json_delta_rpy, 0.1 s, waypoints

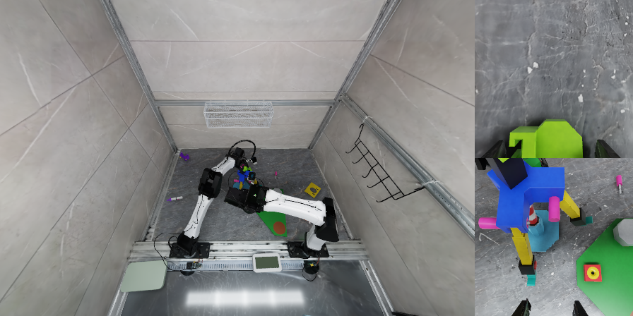R 217 3 231, 65 -6 -76, -13 -99 -3, 36. L 506 -27 21, 14 -59 -79, -97 -25 1, 69. Camera -122 65 910, 65 -1 -76, -1 -100 0

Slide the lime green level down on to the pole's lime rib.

{"right": {"position": {"x": -0.3, "y": -0.3, "z": -0.9}, "rotation": {"roll": 0.2, "pitch": 0.2, "yaw": 0.4}, "grip": 0.39}, "left": {"position": {"x": 3.5, "y": -4.5, "z": -1.3}, "rotation": {"roll": -0.3, "pitch": -0.8, "yaw": -0.1}}}
